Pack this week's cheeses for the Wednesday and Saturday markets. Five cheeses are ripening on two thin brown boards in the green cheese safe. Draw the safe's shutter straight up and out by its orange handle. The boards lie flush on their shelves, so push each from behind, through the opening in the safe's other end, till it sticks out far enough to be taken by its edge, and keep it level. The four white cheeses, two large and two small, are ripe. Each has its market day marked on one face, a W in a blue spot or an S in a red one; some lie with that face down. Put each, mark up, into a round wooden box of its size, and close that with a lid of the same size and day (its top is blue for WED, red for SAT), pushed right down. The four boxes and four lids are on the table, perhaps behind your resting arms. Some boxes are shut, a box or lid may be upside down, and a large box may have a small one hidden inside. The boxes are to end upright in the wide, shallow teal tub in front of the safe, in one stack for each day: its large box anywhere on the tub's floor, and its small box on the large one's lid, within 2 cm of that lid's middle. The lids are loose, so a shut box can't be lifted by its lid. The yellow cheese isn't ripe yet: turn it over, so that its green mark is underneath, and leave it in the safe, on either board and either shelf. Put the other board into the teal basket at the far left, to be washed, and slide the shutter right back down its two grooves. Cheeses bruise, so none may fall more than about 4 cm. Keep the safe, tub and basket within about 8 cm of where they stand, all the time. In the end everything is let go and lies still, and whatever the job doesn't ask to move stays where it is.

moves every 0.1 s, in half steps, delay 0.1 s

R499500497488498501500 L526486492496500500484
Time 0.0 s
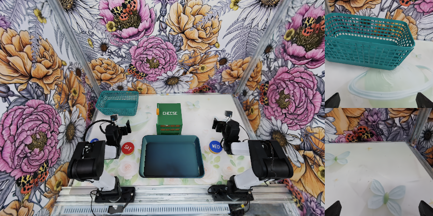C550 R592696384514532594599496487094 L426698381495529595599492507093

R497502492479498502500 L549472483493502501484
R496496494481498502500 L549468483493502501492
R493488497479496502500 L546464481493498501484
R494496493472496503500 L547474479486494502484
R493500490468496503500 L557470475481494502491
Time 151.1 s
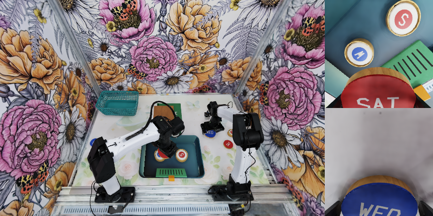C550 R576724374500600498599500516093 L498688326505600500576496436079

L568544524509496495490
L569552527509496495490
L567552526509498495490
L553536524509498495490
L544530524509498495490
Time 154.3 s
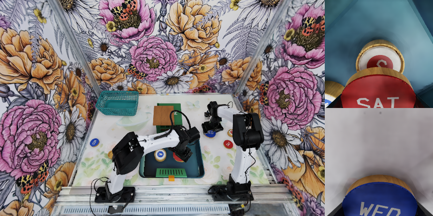C550 R576724374500600498599500516079 L519710329507600504576497436079

R499476502500500500493 L510536516
R499462502 L504522511
R499452508 L499514508
R500452511 L494510504
R499458508 L490510502
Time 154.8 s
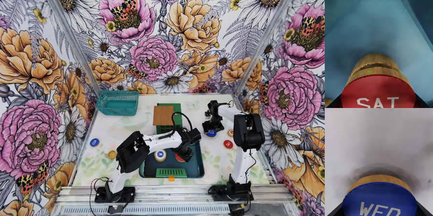C550 R576720373500600497599500516079 L522714331509599505576496436079

R500466504 L488510501
R500470504 L488510501
R499470508 L488510501
R499470508 L492506499
R500470509 L495504498
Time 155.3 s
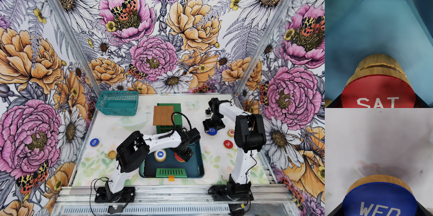C550 R576715373500600497599500516079 L521715332508600505577496436079

R499474508 L497502497
R500478509
R500484509
R500488511
R500488511
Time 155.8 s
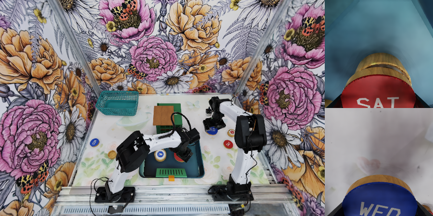C550 R576713373500600496599500516079 L521716332508600504576497435079

R499488513
R500490511
R499494506
hold
hold
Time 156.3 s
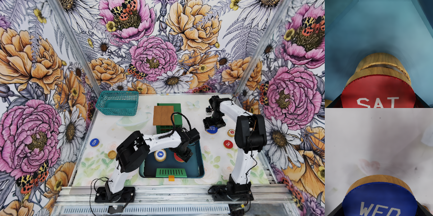C550 R576711374500600498599500516079 L521716332508600504576497435079

hold
L507498503
L512496508
L514498508
L517500510
L512504508
L510506507
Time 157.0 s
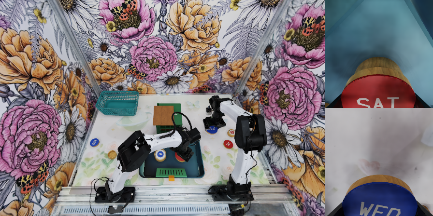C550 R576711374500600498599500516079 L522716332508600504576496435079

L506506505
L508508506
L505508504499498502490
L502510501497498507490
L500510500492498514490
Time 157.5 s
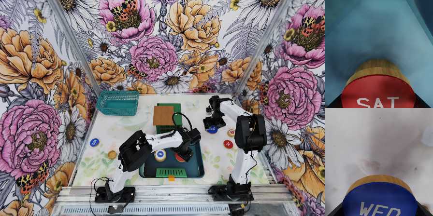C550 R576711374500600498599500516079 L522717332508600504576497435079

L496512498489500519490
L495510498491500516490
L495508498495498511490
L495508498498498505490
L498506499
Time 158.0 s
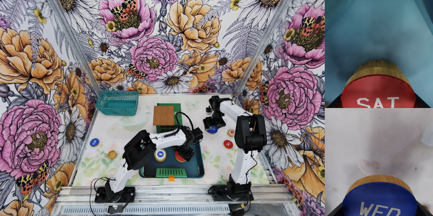C550 R576711374500600498599500516079 L522718332501600500576499436079

L498506499
L498506499
L498506499
L498506499
L498506499
L498506499
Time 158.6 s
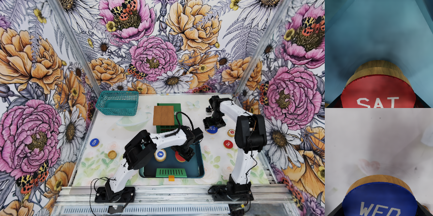C550 R576711374500600498599500516079 L522718332500600499576499436079

L498506499
L498506499
L498506499
L498506499499500502515
L498506499499500502515
L498502499500500500511
L502488501
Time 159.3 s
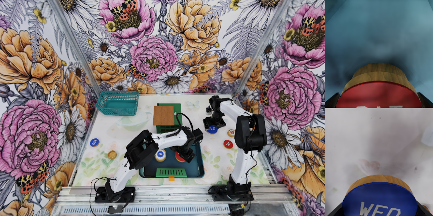C550 R576711374500600498599500516079 L522721332498600498577500436092

L504480502
L503480503
L505480502
L505480502
L505482502
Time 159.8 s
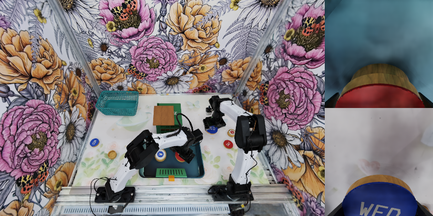C550 R576711374500600498599500516079 L521721332497600498577501436092

L504488502
L502482501
L500474500
L498454499
L500434500
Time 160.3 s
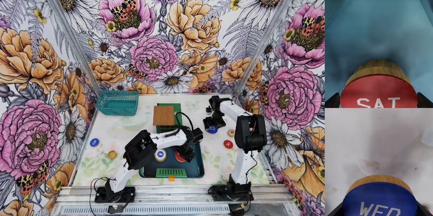C550 R576711374500600498599500516079 L522719332499600499577500436092

L500414500
L495404496
L490430493
L483452488500488496500
L481470485501476487500
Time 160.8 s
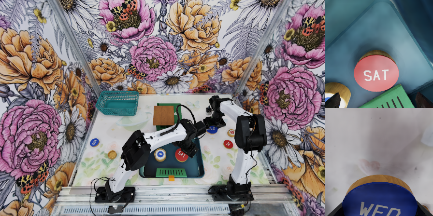C550 R576711374500600498599500516079 L524703333503600501577498436092

L481474483502466477500
L498470490505462465500
L508470497506460459500
L514470502505458456500
L516472503503458455488
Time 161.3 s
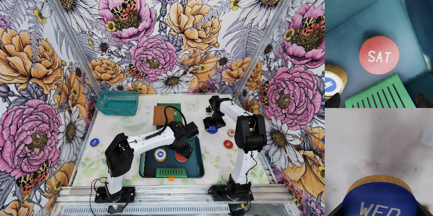C550 R576711374500600498599500516079 L518697329516599505587489452092

L518470504501458454488
L519468502500460452480
L521466503500460452486
L520464505498462451480
L519464506496462450487
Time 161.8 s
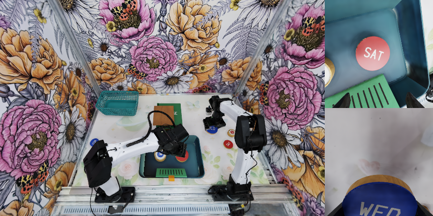C550 R576711374500600498599500516079 L516692326538592513590467473065

L517464510495464447480
L515466511494466447487
R483482484502494501490 L516464514492470446493
R467464467502488501490 L518464515491472448500
R466462463502488501490 L522468514493480457500
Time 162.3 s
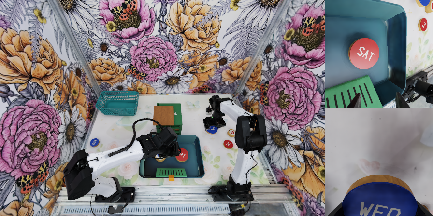C550 R575710374500600500599500517079 L513688326557579521582443494042

R455458453499484502490 L520468514494484460500
R456464443495484502490 L516470514495486463500
R451464434491482500490 L509470513493486462500
R464474444490486502490 L512472512496490470500
R464472444490488502490 L502470521497490468500
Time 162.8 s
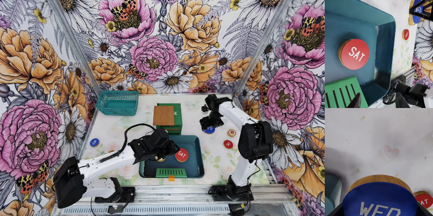C550 R566699367499600505596500528079 L512685326569568525569428507042

R460470442490488502490 L488470527496490465500
R451462434492484503490 L472470533495488463500
R459470446493486501490 L487470525496494470500
R460466447494488504490 L486472531499496469500
R460466447492490503490 L478476538500498465500
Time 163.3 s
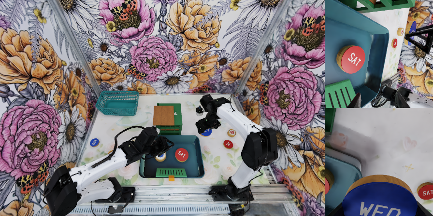C550 R557691359497600505592500539079 L506682331576557530555418516042

R449456442494486504490 L461484548499494462500
R457462454497490503490 L475478535503500469500
R453466454497490503490 L478470534509504467500
R447472452497488503490 L472466542512504464500
R435472449497484503490 L454472554513500462500
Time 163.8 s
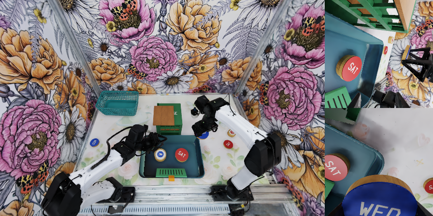C550 R549684351496600505588501547079 L496683339581546536540411523042

R448478459497488503490 L472472538512502468500
R448490465497494503490 L475472535516506470500
R441504465497498503490 L468474541518508471500
R427512462497496503490 L449478554519504469500
R439514470 L464478541518506475500
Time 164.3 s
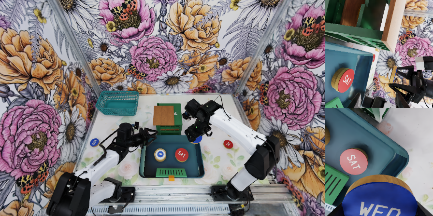C550 R537681342494600505583502556079 L484682349585530543523405522042

R440526482497500501490 L469474534523508479500
R433542487497502501490 L463470538527510479500
R423554487496500500490 L446476550527506479500
R435552488 L459482536523506484500
R437554489496500498490 L472476538525508487500
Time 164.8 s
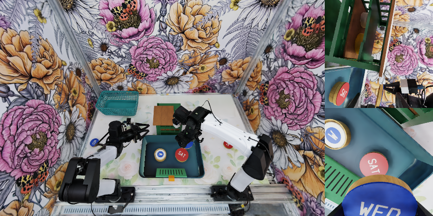C550 R526683337492600506580503560079 L474681359586518548511402517042

R435556488 L477472547529510489500
R422564482497498497490 L467478564529506489500
R440558488 L473474554528506491500
R439556490499500497490 L502468545527506493500
R437548493500500500490 L524468535525508494500
